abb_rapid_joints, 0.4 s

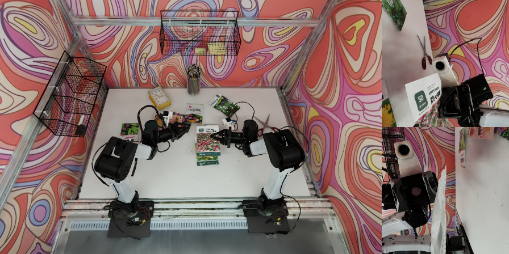R joints 12 107 35 56 -70 77, 314 -75 117, 13 99 -9, -4 -9 -100, 5. L joints -20 99 34 58 46 -72, 344 51 155, 41 -91 -8, -17 -16 97, 39. Camera -192 39 985, 54 -1 -84, -1 -100 0
T_ROB_R: MoveAbsJ [12.5,106.6,34.6,56.3,-69.9,76.9], vmax, fine, tool0;
T_ROB_R: g_MoveTo 4.8;
T_ROB_L: MoveAbsJ [-20.4,98.6,34.1,57.6,46.3,-71.8], vmax, fine, tool0;
T_ROB_L: g_MoveTo 39.2;

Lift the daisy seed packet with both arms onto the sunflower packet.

T_ROB_R: MoveAbsJ [12.4,109.9,36.4,44.0,-67.9,63.9], vmax, fine, tool0;
T_ROB_R: g_MoveTo 0.0;
T_ROB_L: MoveAbsJ [-21.9,96.5,39.2,39.3,50.3,-55.0], vmax, fine, tool0;
T_ROB_L: g_MoveTo 39.7;
